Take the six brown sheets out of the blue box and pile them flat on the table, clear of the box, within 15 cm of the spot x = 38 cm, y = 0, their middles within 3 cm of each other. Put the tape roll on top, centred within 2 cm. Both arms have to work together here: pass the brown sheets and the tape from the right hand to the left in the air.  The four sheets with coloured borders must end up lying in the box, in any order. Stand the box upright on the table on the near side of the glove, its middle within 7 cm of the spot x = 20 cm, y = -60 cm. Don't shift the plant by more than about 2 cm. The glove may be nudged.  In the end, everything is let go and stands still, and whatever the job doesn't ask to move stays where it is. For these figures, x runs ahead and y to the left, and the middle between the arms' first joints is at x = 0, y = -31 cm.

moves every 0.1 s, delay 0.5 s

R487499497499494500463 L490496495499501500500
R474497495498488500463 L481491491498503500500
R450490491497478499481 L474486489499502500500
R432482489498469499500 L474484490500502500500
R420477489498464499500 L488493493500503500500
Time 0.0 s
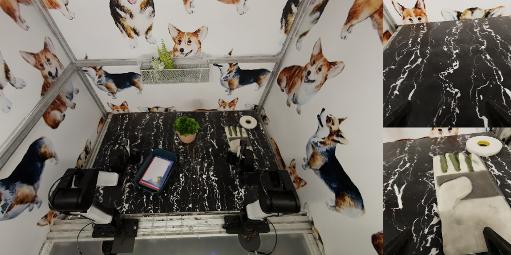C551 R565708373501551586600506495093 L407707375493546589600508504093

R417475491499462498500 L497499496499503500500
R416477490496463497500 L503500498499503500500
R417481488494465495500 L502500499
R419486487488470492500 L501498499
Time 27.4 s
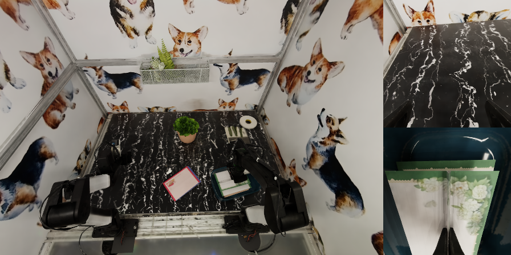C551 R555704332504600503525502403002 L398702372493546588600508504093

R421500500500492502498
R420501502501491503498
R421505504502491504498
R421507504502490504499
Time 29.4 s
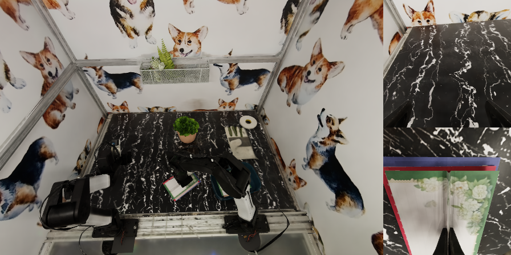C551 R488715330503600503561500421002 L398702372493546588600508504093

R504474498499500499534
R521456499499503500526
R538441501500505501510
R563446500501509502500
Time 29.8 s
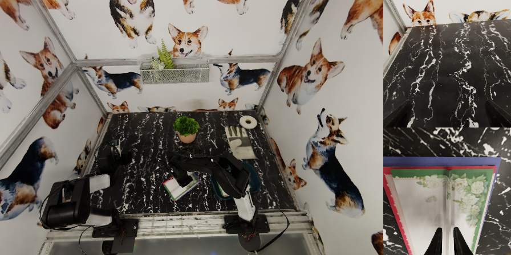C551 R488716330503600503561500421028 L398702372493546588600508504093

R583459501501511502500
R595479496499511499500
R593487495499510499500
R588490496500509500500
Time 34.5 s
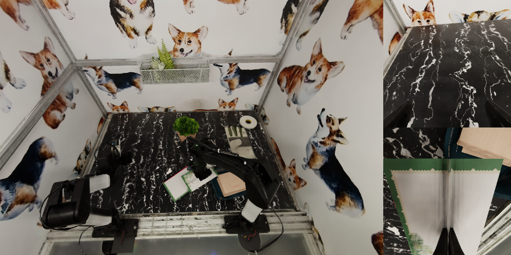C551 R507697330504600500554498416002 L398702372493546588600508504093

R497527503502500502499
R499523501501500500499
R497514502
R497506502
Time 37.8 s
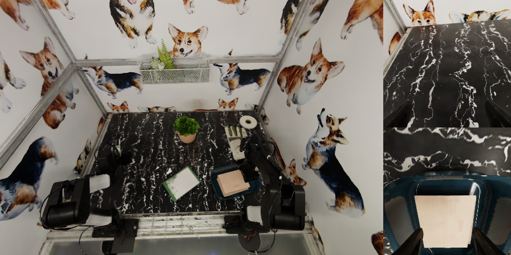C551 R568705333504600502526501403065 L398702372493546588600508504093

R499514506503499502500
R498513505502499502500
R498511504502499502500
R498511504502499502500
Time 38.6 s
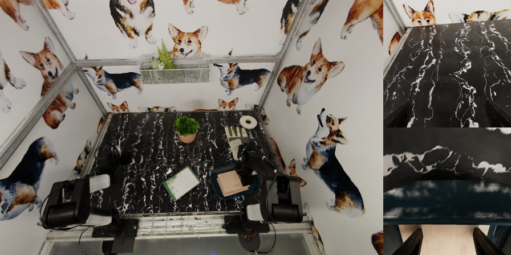C551 R568716334504600503528502404065 L398702372493546588600508504093

R498508504502499502460 L500501500500500500460
R498505503502499502460 L500502500499500500460
R498506503501499503460 L507501497498503500463
R498506502501499503474 L513499494496505499482
R497506501500499503485 L527493489494510499491
R497506496498499502500 L539488485493514498500
R497496493496499502500 L552483483492520498500
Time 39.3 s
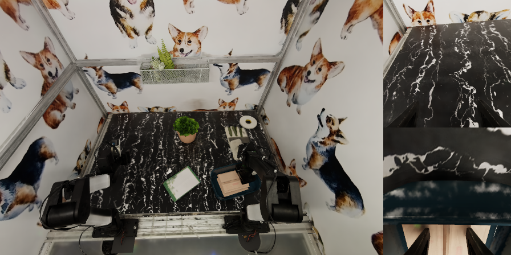C551 R568716334504600504528503404037 L398702372493546588600508504064

R498485490495499502500 L557481482491522498500
R498462491494500502499 L558481479489523499500
R497439493494501501499 L560482476488523500500
R479430501 L558485472488523500500
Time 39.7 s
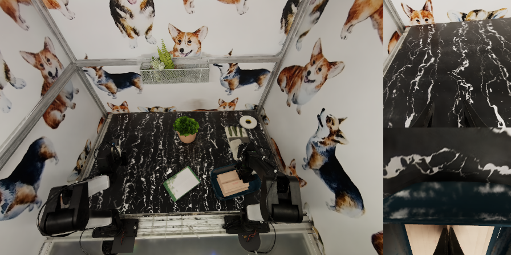C551 R568716336504600506528504404002 L400700369496548588600508501037

R462434500499500501499 L557487469488523501500
R439459494498497501499 L554489465488523501500
R430479492497497501499 L553488463489523502500
R425491494497498500499 L552489459490523502500
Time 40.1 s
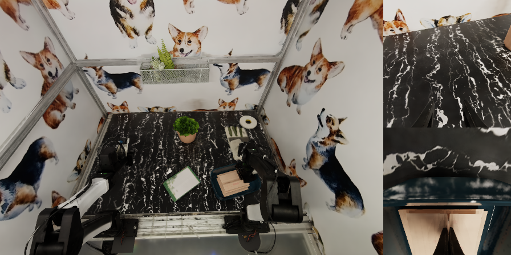C551 R568711334503600501528500404002 L417691365514550585598506480037

R425495499498499500499 L551490457490523503500
R425493503500499501499 L548493454490522503500
R425492504501499501499 L545494453491521503500
R426492504501498501499 L543495451492521504500
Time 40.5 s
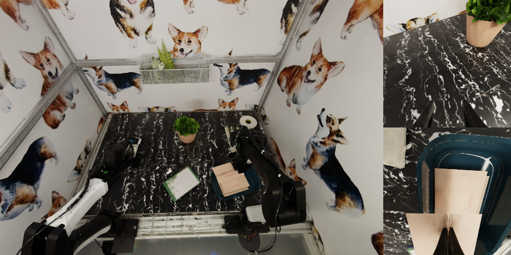C551 R553694338503600504536503407002 L435684358533557576590505457037

R426493503501497500499 L542494452493520504500
R436493502501497500499 L540494456494518503500
R445493501500498500499 L537496461495516503500
R463493501500499500499 L525509474496510502500
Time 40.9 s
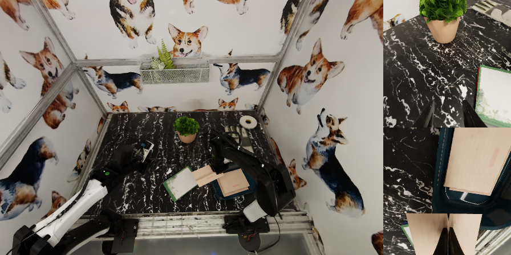C551 R530694336503600500545499411002 L450680347547562563579503438037

R475494501 L515520486497505501500
R490495500 L505526494
R497495500 L503529497
R501495500 L503522498499500500500
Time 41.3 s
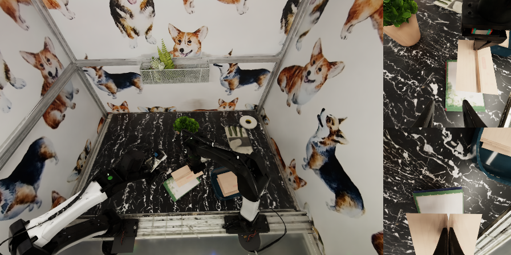C551 R501693338502600502553501415002 L466678330560567544558502419037

R501495500 L504515499
R500495500 L505508500
R500495500 L504505499
R500496501 L504502499
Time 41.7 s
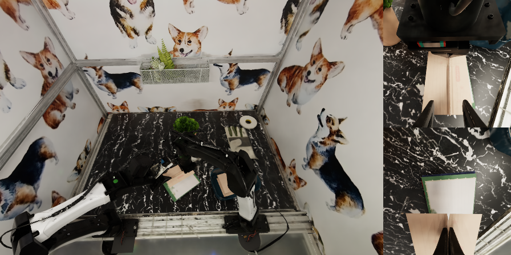C551 R492693338502600502554501416002 L470684325561569538553501415037

R500498500 L503502499
L503503498
L503503498
L502503498
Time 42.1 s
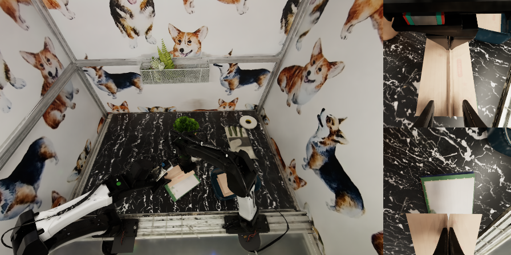C551 R493693338502600502553500415002 L470689325561570538553501415037

L501502499
hold
hold
hold
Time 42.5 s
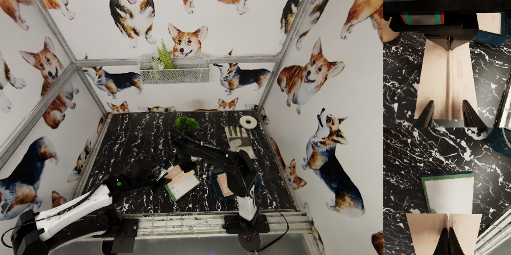C551 R493692338503600502553500415002 L471689325561569539553501415037

L500502500
L500504500
L500505500
L500506500
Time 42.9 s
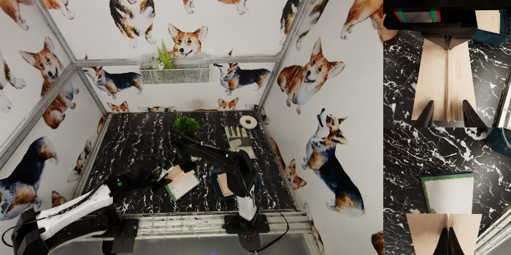C551 R493692338503600502553500415002 L471689325561569538553500415037

L501505500
L501505501
L500506500
L500507500
L499509499
R499499499 L498510499
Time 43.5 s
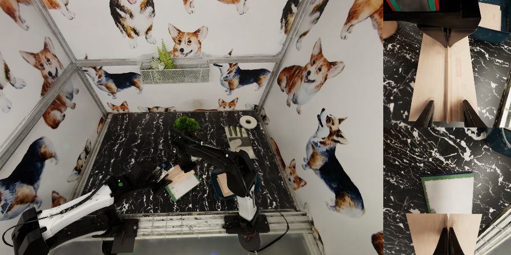C551 R493692338503600502553500415002 L471691325561569538553500415037

R498499498 L498512498
R498499498 L500500500500500500500
R498499498 L500500500
R498499498
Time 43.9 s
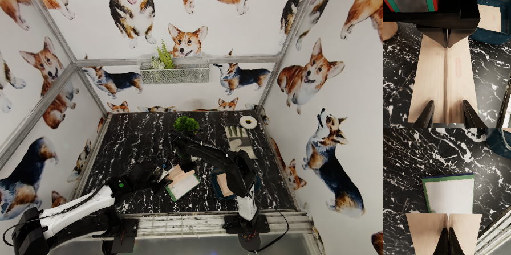C551 R493692338504600503553500415002 L472692325562568539553500415037

R498499499
hold
L499500499
hold
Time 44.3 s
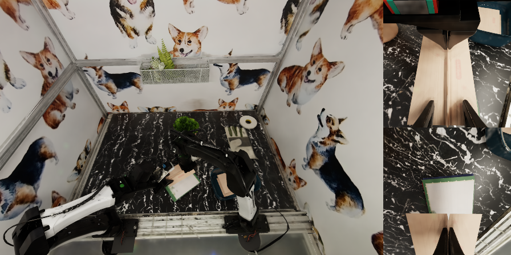C551 R493692339504600503553500415002 L472692326563566540553500415037

hold
hold
hold
L499501499500500501464
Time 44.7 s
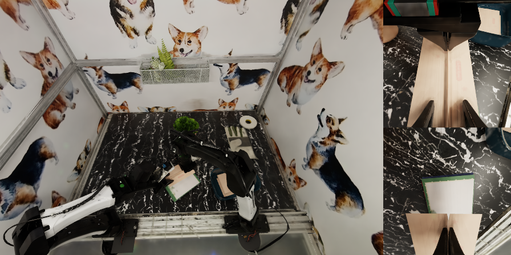C551 R493692338504600502553500415002 L472692326564566540553500415037

L499501499500500500464
L499502500500500500486
hold
hold
hold
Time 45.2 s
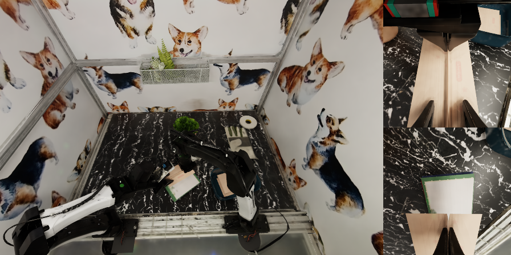C551 R493692338503600502553500415002 L472691325563567539553500415026

hold
hold
hold
hold
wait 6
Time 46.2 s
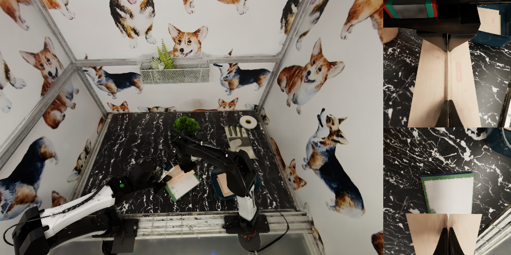C551 R493692338503600501554500416002 L472691325563566540553501415002

hold
hold
hold
R501500499500499500540 L499502499
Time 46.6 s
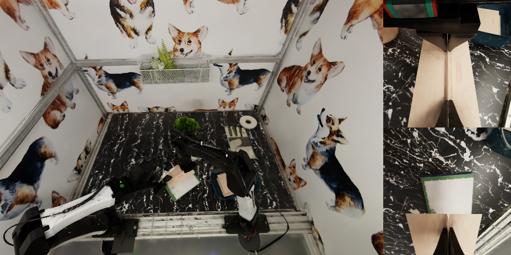C551 R493692338503600501553500416002 L473691325564566540553501415002

R502499499500499499540 L499503499
R506490500500499499540 L501502500
R510480500500498499525 L504496504502500498499
R536485499500500499517 L498495513503495496499
R560493497500502498505 L490495522504490496499
R584503495499504497500 L474496538505480495499
R588508496500504498500 L463494551508472493499
R586512496500502498500 L452494559510465493499
